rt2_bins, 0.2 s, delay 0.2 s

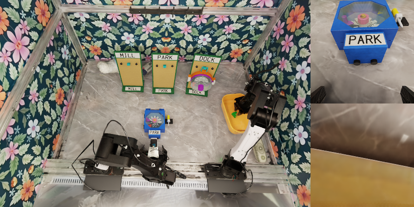R 344 -439 17, -4 5 -100, -94 -35 2, 30. L 105 58 45, 87 1 -49, -1 -100 -4, 92. Camera -187 37 990, 51 2 -86, 3 -100 0

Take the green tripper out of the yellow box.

0 128 128 126 128 128 126 173 128 128 128 128 127 128 0
